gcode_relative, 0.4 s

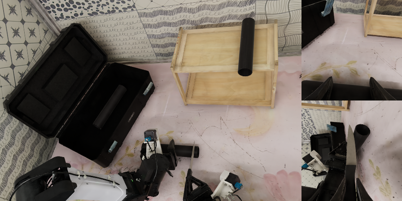R 218 -33 73, 75 60 -28, -20 -20 -96, 18. L 339 80 51, 91 4 -42, 7 -100 4, 61. Camera 0 -205 866, 50 36 -79, 19 -93 -30

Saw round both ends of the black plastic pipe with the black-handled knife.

T1 G91 G1 X0.2 Y-0.3 Z0.6 A0.1 B-0.3 C-0.1 S0.0
T2 G91 G1 X0.0 Y0.0 Z0.0 A0.0 B0.0 C0.0 S60.2
